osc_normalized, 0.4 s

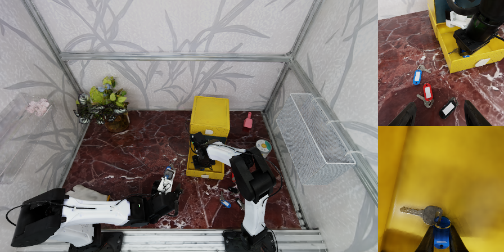R 342 -130 21, 21 5 -98, 24 -97 0, 21. L 200 13 122, 80 -30 -52, -35 -94 -1, 64. Camera -108 -49 898, 63 -1 -78, 0 -100 1

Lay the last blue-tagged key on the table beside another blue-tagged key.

[-0.024, 0.012, 0.399, 0.026, -0.146, -0.040, 0.61, 0.000, 0.000, 0.000, 0.000, 0.000, 0.000, -0.40]
